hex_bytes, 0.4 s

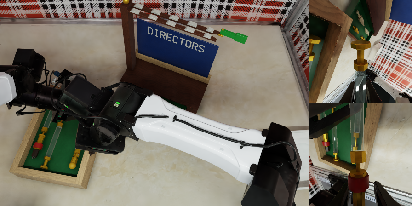R -132 601 204, -39 92 1, 92 39 -3, 36. L -151 624 315, 85 52 3, 49 -81 32, 14. Camera 755, 2 88 47, 100 -3 0

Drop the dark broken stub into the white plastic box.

77E8097D17F87F180595D800800800800800800FFF
